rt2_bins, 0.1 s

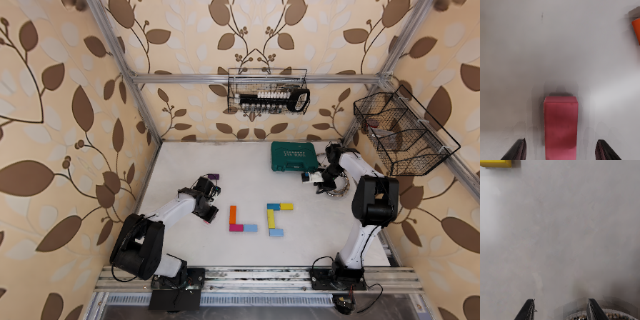R 369 -299 72, 0 20 -98, 100 -1 0, 40. L 250 214 42, 18 -10 -98, -50 -87 -1, 55. Camera -127 59 889, 63 1 -77, 1 -100 -1

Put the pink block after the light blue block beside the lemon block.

0 128 128 128 128 128 128 146 129 128 129 127 127 128 107
